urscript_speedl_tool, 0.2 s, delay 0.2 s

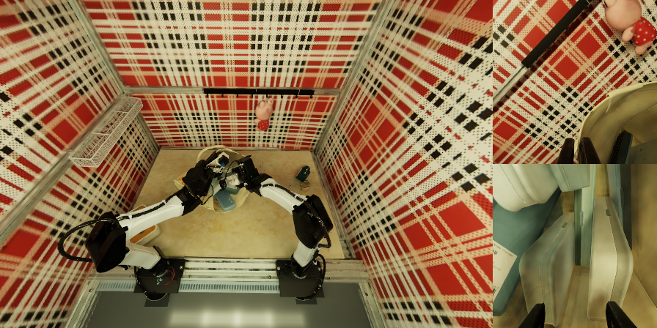R -51 715 523, -46 63 63, -24 -77 59, 46. L -134 555 514, 20 -7 98, 70 70 -9, 5. Camera 895, 1 77 64, 100 -1 0

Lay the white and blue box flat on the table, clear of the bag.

speedl(in_tool([-0.004, -0.065, 0.073, 0.03, -0.14, 0.07]), a=5) # right
rq_move(125) # right
speedl(in_tool([0.000, 0.000, 0.000, 0.00, 0.00, 0.00]), a=5) # left
rq_move(255) # left
